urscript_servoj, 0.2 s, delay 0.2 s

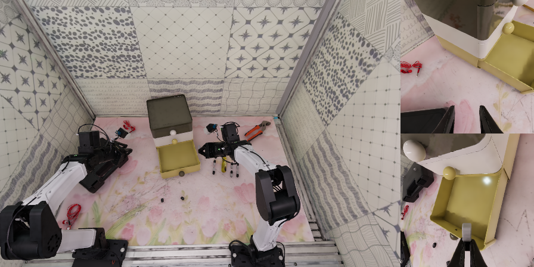R joints 18 103 71 -20 -37 8, 395 -72 138, 27 73 -63, 47 -67 -58, 8. L joints 4 77 51 -20 25 34, 370 259 169, 65 -40 -64, -59 -80 -11, 31. Camera -91 -79 908, 61 2 -79, 4 -100 1
servoj([0.3111, 1.8040, 1.2393, -0.3472, -0.6540, 0.1433]) # right
rq_move(233) # right
servoj([0.0781, 1.3448, 0.8928, -0.3407, 0.4447, 0.5876]) # left
rq_move(169) # left

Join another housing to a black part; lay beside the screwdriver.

servoj([0.3787, 2.0447, 1.6484, -0.9553, -0.1982, 0.4131]) # right
rq_move(255) # right
servoj([0.1468, 1.8777, 1.6341, -1.1653, -0.0114, 1.0906]) # left
rq_move(166) # left
